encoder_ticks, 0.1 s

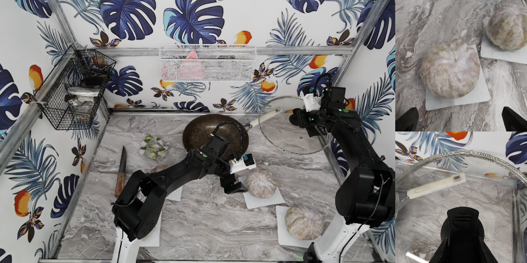R joints -12 104 97 -37 -11 -15, 501 -385 235, 73 2 -68, 9 -99 7, 31. L joints -44 117 89 -24 37 36, 304 -122 120, -5 -77 -64, -100 5 3, 92. Camera -99 67 864, 66 -4 -75, -7 -100 -1
1908,3227,3153,1626,1927,1876,31,1549,3381,3056,1780,2465,2454,92

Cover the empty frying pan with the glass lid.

2050,3276,3233,1567,2038,1963,1,1549,3381,3056,1780,2465,2454,93
